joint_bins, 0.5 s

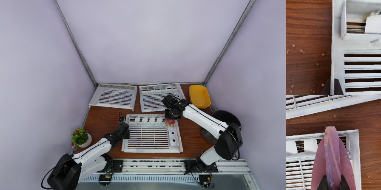R joints 37 91 76 -61 12 40, 288 -131 148, 30 -3 -95, -9 -100 1, 18. L joints -33 58 19 -18 -15 -31, 223 205 41, 58 -9 -81, -1 -99 10, 5. Camera -112 53 891, 63 2 -78, 0 -100 -2

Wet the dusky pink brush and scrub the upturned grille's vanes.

123 118 166 88 133 123 0 128 128 128 128 128 128 0
